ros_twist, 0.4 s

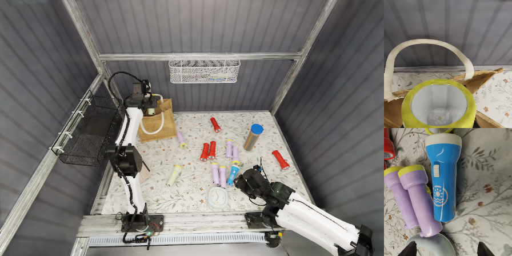R 153 -186 86, 47 28 -84, -41 -77 -49, 54. L 586 287 284, 79 -4 -61, -3 -100 3, 42. Camera -120 57 903, 62 -1 -78, -2 -100 -1

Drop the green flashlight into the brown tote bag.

right_twist: {linear: {x: 0.003, y: 0.004, z: -0.002}, angular: {x: 0.01, y: -0.01, z: 0.01}}
right_gripper: {position: 0.054}
left_twist: {linear: {x: 0.005, y: 0.000, z: -0.028}, angular: {x: 0.01, y: 0.00, z: 0.00}}
left_gripper: {position: 0.000}
